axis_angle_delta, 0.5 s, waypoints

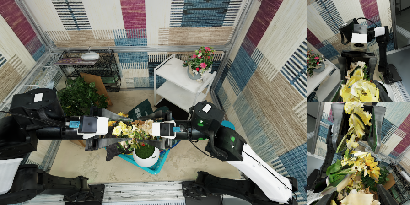R 101 -26 506, 8 100 -3, 89 -5 45, 60. L 72 9 562, 4 -98 -21, -91 5 -41, 45. Camera -105 -58 893, 62 -1 -78, -3 -100 -1

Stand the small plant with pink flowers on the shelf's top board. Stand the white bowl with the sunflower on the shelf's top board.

right position: 0.1 0.0 0.0; rotation: -0.05 0.03 -1.00 0.6; gripper: 2.0
left position: 0.1 0.0 0.1; rotation: -0.41 -0.19 0.89 0.5; gripper: 7.1
